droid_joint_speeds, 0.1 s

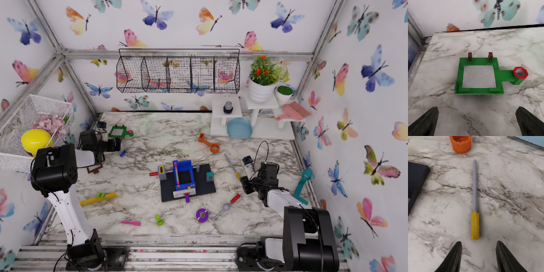R joints -3 76 25 2 -17 -21, 309 -269 60, 64 27 -72, 41 -91 2, 40. L joints 14 122 63 28 12 10, 527 398 58, 86 0 -50, -3 -100 -5, 95. Camera -125 -75 881, 63 -1 -77, 0 -100 1

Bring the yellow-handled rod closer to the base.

[0.03, 0.12, -0.01, 0.17, 0.04, 0.02, 0.57, 0.00, 0.00, 0.00, 0.00, 0.00, 0.00, 0.00]
